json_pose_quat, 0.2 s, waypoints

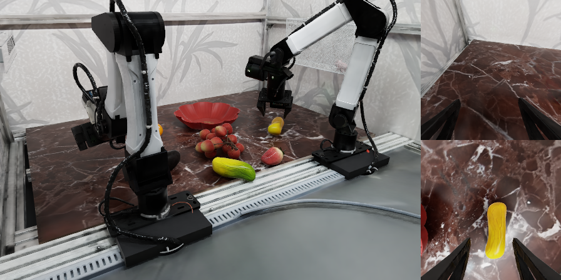R 258 -247 74, 31 -31 -90, -73 -69 -2, 69. L 369 350 80, 89 17 -42, 21 -97 6, 94. Camera -539 472 445, 79 -45 -41, -50 -87 0
{"right": {"position": [0.258, -0.247, 0.074], "rotation": [0.079, 0.894, -0.388, 0.210], "gripper": 0.069}, "left": {"position": [0.369, 0.350, 0.080], "rotation": [0.034, -0.836, -0.106, -0.537], "gripper": 0.094}}

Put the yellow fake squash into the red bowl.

{"right": {"position": [0.247, -0.248, 0.074], "rotation": [0.094, 0.891, -0.400, 0.193]}}
